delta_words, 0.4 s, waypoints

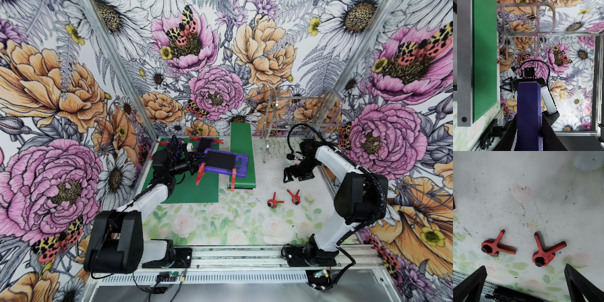R 348 688 387, -18 98 -5, 96 19 21, 92. L -85 521 404, 92 0 40, 0 -100 -1, 22. Camera 796, 0 76 65, 100 0 0

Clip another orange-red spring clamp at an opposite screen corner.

R right 26 down 36 near 10 tipnear 15 cw 9 tipright 9 open 1 L right 0 close 22
